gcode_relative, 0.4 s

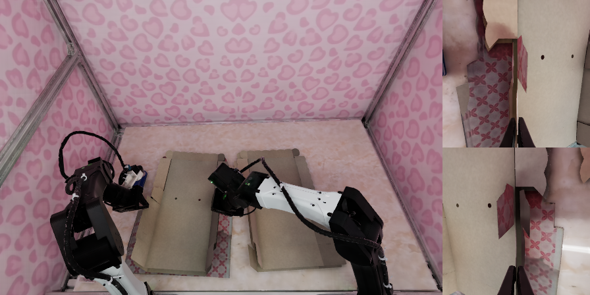R 294 99 95, 23 40 -89, -13 -89 -43, 1. L 318 352 94, 13 -46 -88, -7 -89 45, 1. Camera -100 65 897, 63 2 -78, -3 -100 -5

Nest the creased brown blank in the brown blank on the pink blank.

T1 G91 G1 X-2.7 Y-1.6 Z-5.4 A-0.4 B0.2 C0.8 S0.0
T2 G91 G1 X-4.3 Y-1.7 Z-9.3 A0.4 B-0.3 C0.8 S0.0
